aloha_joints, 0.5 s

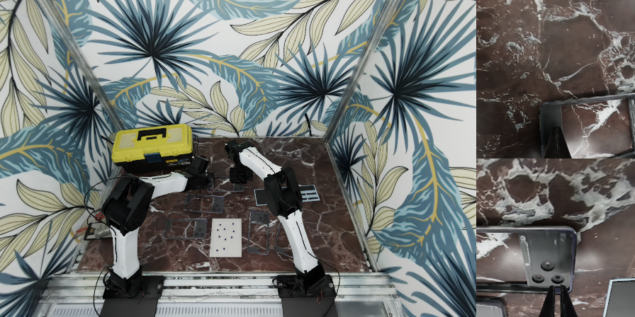R joints 28 136 117 -70 1 29, 409 -79 37, 1 1 -100, -1 -100 -1, 5. L joints -29 117 72 -10 0 -31, 433 67 19, 49 -27 -83, -5 -96 29, 0. Camera -110 -61 878, 62 -1 -78, -1 -100 0
[-0.505, 2.047, 1.252, -0.168, -0.008, -0.537, 0.00, 0.494, 2.372, 2.048, -1.222, 0.016, 0.504, 0.06]

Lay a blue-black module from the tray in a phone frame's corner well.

[-0.506, 2.052, 1.261, -0.193, -0.012, -0.537, 0.00, 0.499, 2.396, 2.083, -1.259, 0.016, 0.503, 0.02]
